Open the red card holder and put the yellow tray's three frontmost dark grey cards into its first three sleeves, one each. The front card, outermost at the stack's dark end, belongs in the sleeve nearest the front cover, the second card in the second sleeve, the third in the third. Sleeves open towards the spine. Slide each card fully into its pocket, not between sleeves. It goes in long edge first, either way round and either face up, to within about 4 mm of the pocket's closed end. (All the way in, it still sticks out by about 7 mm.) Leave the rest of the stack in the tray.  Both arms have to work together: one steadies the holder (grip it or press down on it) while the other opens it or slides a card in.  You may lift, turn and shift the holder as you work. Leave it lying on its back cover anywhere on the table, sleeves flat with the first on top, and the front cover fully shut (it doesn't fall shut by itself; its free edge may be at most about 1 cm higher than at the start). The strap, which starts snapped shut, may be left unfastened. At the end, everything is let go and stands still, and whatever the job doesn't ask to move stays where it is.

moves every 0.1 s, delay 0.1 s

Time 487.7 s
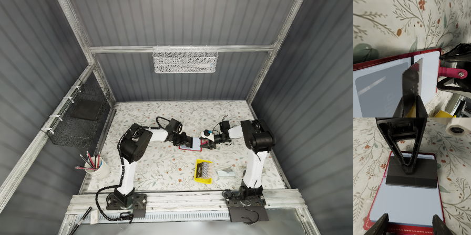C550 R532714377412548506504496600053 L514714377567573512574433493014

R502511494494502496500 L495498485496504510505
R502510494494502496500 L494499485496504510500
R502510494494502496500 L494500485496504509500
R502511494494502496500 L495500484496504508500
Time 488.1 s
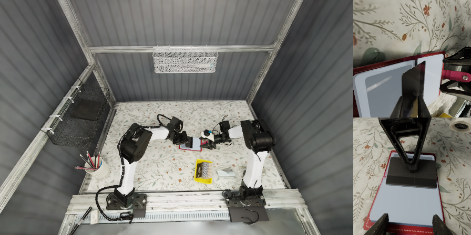C550 R532714377412548506504496600053 L512713378561578513579439494018

R502510494494502496500 L496500483496504507500
R502510494494502496500 L497500483496505507500
R502510494494502496500 L498500483496505507500
R502510494494502496500 L499500482496505505500
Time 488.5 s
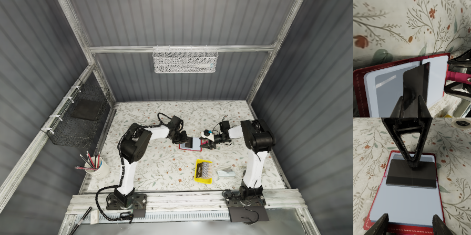C550 R532714377412548506504496600053 L510713379556582514583444494018

R502511494494502496500 L501501481495505503500
R502511494494502496500 L503501481495505502500
R502511494494502496500 L503500480495505501500
R502510494494502496500 L503500480495505501500
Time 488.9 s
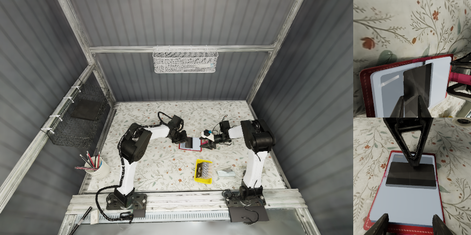C550 R532714377412548506504496600053 L510713379554583514584446494018

R502510494494502496500 L503500480495505501500
R502510494494502496500 L504500480495505501500
R502511494494502496500 L504500480495505501500
R502510494494502496500 L504500480495505500500
R502511494494502496500 L503500480495505500500
R502511494494502496500 L504500480495505500500
R502510494494502496500 L503500480495505500500
R502510494494502496500 L503500480495505500500
R502510494494502496500 L503500480495505501500
R502510494494502496500 L503500480495505501500
R502510494494502496500 L503500480495505500500
R502511494494502496500 L504500480495505500500
R502511494494502496500 L504500480495505500500
R502510494494502496500 L503500480495505500500
R502510494494502496500 L504500480495505500500
R502511494494502496500 L503500480495505500500
R502511494494502496500 L503500480495505501500
R502510494494502496500 L503500480495505501500
R502510494494502496500 L503500480495505500500
R502511494494502496500 L504500480495505500500
R502510494494502496500 L504498481495505500500
R502511494494502496500 L504496482495505500500
R502511494494502496500 L504494482495505500500
R502510494494502496500 L504492483495505500500
R502510494494502496500 L505492485492507500500
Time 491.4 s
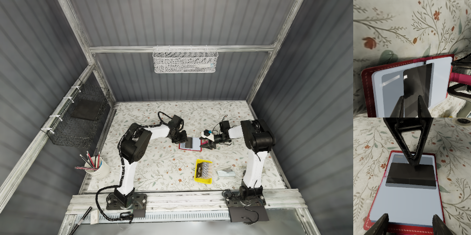C550 R532714377412548506504496600053 L509713379553584514585447494018

R502511494494502496500 L506492487490509499500
R502510494494502496500 L507493488488511498500
R502511494494502496500 L506498484486512497500
R502510494494502496500 L503500481484512497500
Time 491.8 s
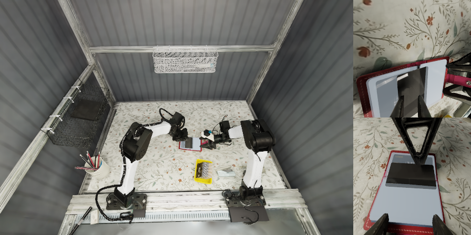C550 R532714377412548506504496600053 L511712382553584509585448492018

R502510494494502496500 L504499480483512496500
R502511494494502496500 L505496478485510496500
R502511494494502496500 L506494476488508496500
R502510494494502496500 L505494475490507496500
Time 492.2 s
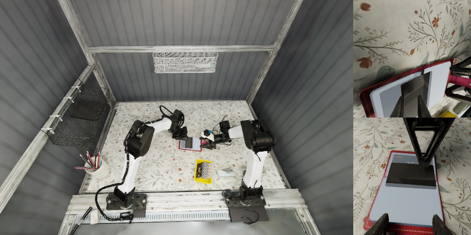C550 R532714377412548506504496600053 L510713382552585500585448492018

R502510494494502496500 L506493477491506495500
R502510494494502496500 L507493479492506495500
R502510494494502496500 L507493481493505495500
R502510494494502496500 L507493481493505495500
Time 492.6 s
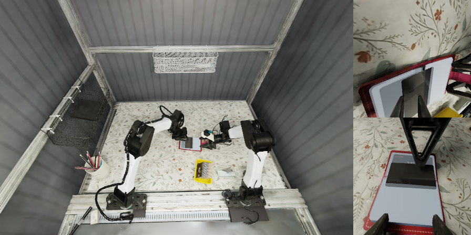C550 R532714377412548506504496600053 L510713382553585498585447492018

R502511494494502496500 L507493482493505495500
R502511494494502496500 L507493482493505495500
R502510494494502496500 L507493482493505496500
R502510494494502496500 L507493482493505496500
R502511494494502496500 L506493482493505496500
R502511494494502496500 L506494482493505496500
R502510494494502496500 L506494481493505496500
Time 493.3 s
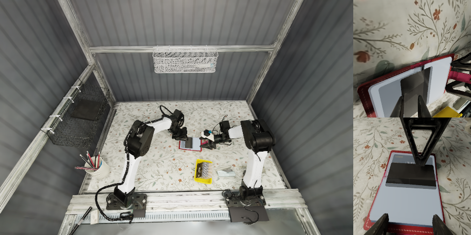C550 R532714377412548506504496600053 L510713382553585498585447492018

R502510494494502496500 L507494482493504496500
R502511494494502496500 L507494482494504495500
R502511494494502496500 L507494482493504495500
R502511494494502496500 L507494482493504495500
R502510494494502496500 L507494482493504496500
R502510494494502496500 L507494482493504496500
R502510494494502496500 L507494482493504495500
R502510494494502496500 L507494482494504495500
R502511494494502496500 L507494482493504495500
R502511494494502496500 L507494482493504495500
R502510494494502496500 L507494482493504496500
R502511494494502496500 L508493479492505495500
R502510494494502496500 L509492477491506493500
R502510494494502496500 L510492474490506493500
R502510494494502496500 L511491472490506492500
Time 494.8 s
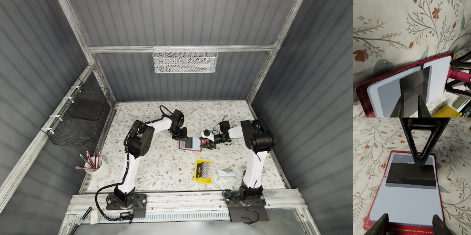C550 R532714377412548506504496600053 L511712381554584497584446492018

R502510494494502496500 L510492471489507492500
R502510494494502496500 L510492470489507492500
R502510494494502496500 L509494471490506493500
R502511494494502496500 L508497472490506494500
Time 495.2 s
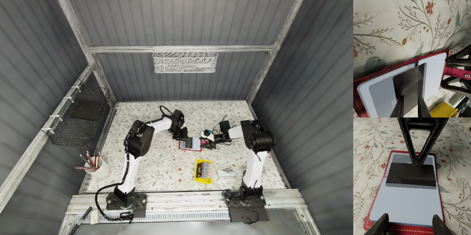C550 R532714377412548506504496600053 L512712380557582494582443492018

R502510494494502496500 L507499473491506495500
R502510494494502496500 L508499476492505495500
R502511494494502496500 L507501476492505495500
R502510494494502496500 L507503477492505495500
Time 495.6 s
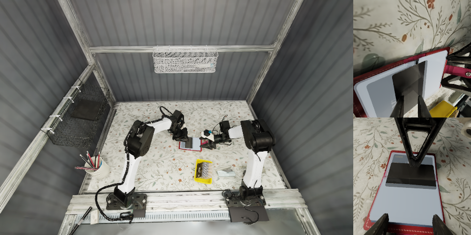C550 R532714377412548506504496600053 L512712379557582493582443492018

R502510494494502496500 L507501477492505495500
R502510494494502496500 L508500477492505495500
R502510494494502496500 L508499477492505495500
R502510494494502496500 L508498477492505495500
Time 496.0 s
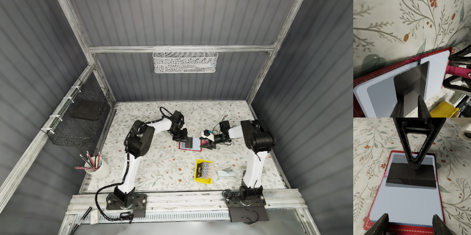C550 R532714377412548506504496600053 L512713379557582493582443492018

R502511494494502496500 L507498477492505496500
R502511494494502496500 L507498477492505496500
R502510494494502496500 L507498477492505496500
R502511494494502496500 L507498477492505496500
R502510494494502496500 L507498477492505496500
R502511494494502496500 L504499480493504496500
R502510494494502496500 L504499483494504497500
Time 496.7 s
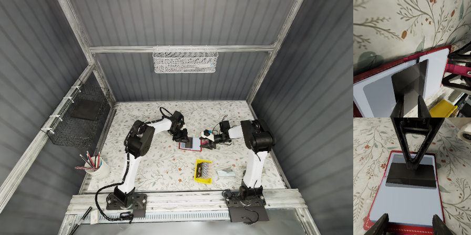C550 R532714377412548506504496600053 L512713377559580490580440493018

R502510494494502496500 L503498487496503498500
R502511494494502496500 L502498490497502499500
R502511494494502496500 L502499491497502499500
R502511494494502496500 L502498492
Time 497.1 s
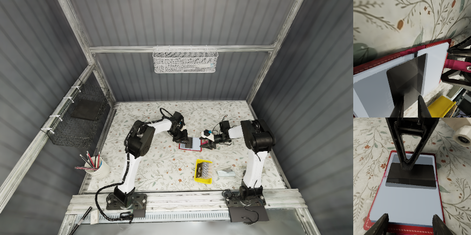C550 R532714377412548506504496600053 L513713376560579488579439493018

R502511494494502496500 L502498493
R502510494494502496500 L502498493
R502511494494502496500 L502498494
R502511494494502496500 L502498494
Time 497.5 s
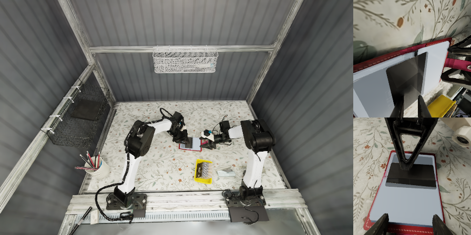C550 R532714377412548506504496600053 L513713375560579487579439493018

R502511494494502496500 L502498494
R502510494494502496500 L502498494
R502511494494502496500 L502498494
R502510494494502496500 L502498494
R502510494494502496500 L502498494
R502511494494502496500 L502498495
R502511494494502496500 L502498496
R502510494494502496500 L501499498
R502510494494502496500
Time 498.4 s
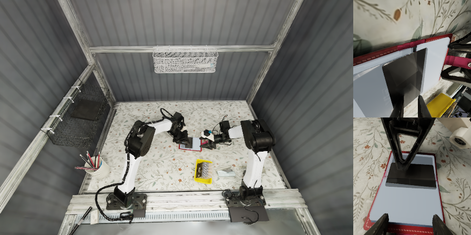C550 R532714377412548506504496600053 L513713374560579485579439493018

R502511494494502496500
R502511494494502496500
R502510494494502496500 L500495501
R502510494494502496500 L499492502
R502510494494502496500 L498492507503499501500
R502511494494502496500 L498492512505497502500
R502511494494502496500 L497492517507496502500
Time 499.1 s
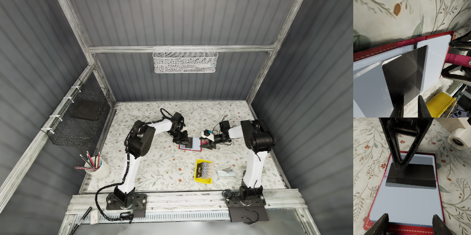C550 R532714377412548506504496600053 L513713373559579484579439494018

R502510494494502496500 L496492520508495503500
R502510494494502496500 L496492520508495503500
R502510494494502496500 L497493519508495503500
R502510494494502496500 L497495519508496503500
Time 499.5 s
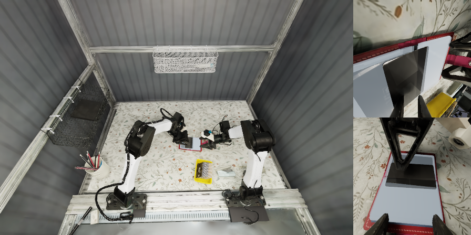C550 R532714377412548506504496600053 L513713374559579485579440494018

R502511494494502496500 L497497519508496503500
R502511494494502496500 L497499518507496503500
R502510494494502496500 L497501517507496503500
R502510494494502496500 L497503516507496503500
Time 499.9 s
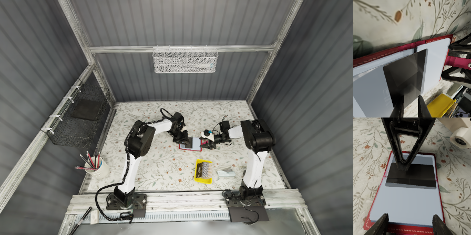C550 R532714377412548506504496600053 L513713374559579486579440493018

R502511494494502496500 L496503515506496503500
R502511494494502496500 L495503514505496503500
R502510494494502496500 L495503512504496503500
R502510494494502496500 L495503511504496503500
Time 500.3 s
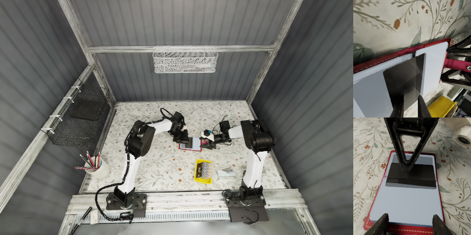C550 R532714377412548506504496600053 L513713376559580488579440492018

R502511494494502496500 L496503510504497503500
R502511494494502496500 L495503510503497503500
R502510494494502496500 L495503510503497503500
R502510494494502496500 L495503510503497503500
R502510494494502496500 L496503509503497503500
R502510494494502496500 L496503509503497503500
R502511494494502496500 L495503509503497503500
R502511494494502496500 L495503510503497503500
R502510494494502496500 L495503510503497503500
R502510494494502496500 L496503509503497503500
R502510494494502496500 L496503509503497503500
R502510494494502496500 L496503509503497503500
R502510494494502496500 L495503510503497503500
R502511494494502496500 L495503510503497503500
R502511494494502496500 L496503509503497503500
R502510494494502496500 L496503509503497503500
R502510494494502496500 L496503509503497503500
R502510494494502496500 L496503509503497503500
R502510494494502496500 L496503508503497503500
R502510494494502496500 L496502507502497503500
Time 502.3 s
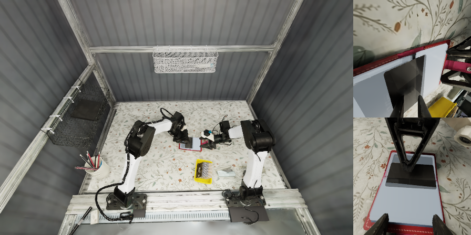C550 R532714377412548506504496600053 L513713376559580490579440492018

R502510494494502496500 L497502506502498502500
R502511494494502496500 L496502505502498502500
R502510494494502496500 L496502505502498502500
R502510494494502496500 L496502504501498502500
